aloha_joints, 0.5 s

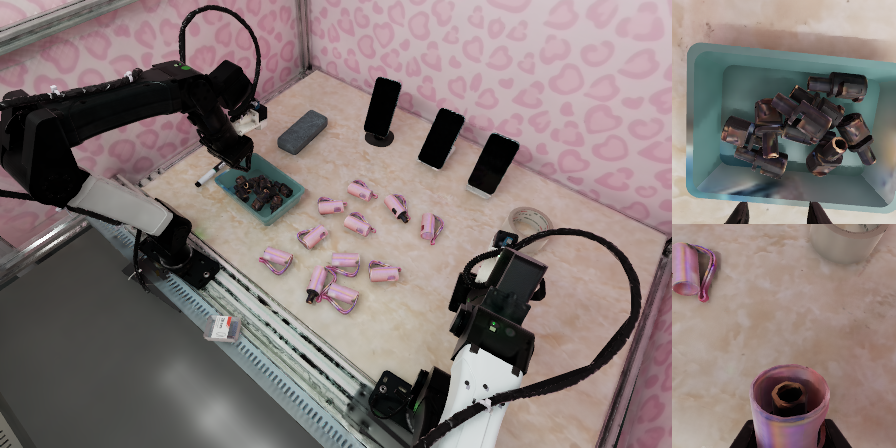R joints 1 34 28 -40 -4 -8, 221 -291 122, 69 9 -72, 17 -98 4, 31. L joints -6 66 53 -63 0 -1, 225 282 125, 24 -3 -97, -9 -100 1, 29. Camera -169 -224 733, 49 31 -81, 53 -84 0
[-0.113, 1.151, 0.932, -1.106, 0.004, -0.015, 0.32, 0.022, 0.589, 0.492, -0.705, -0.076, -0.143, 0.34]

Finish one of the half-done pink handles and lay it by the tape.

[-0.113, 1.151, 0.932, -1.106, 0.004, -0.015, 0.32, -0.341, 0.878, 0.787, -1.031, -0.101, -0.442, 0.00]
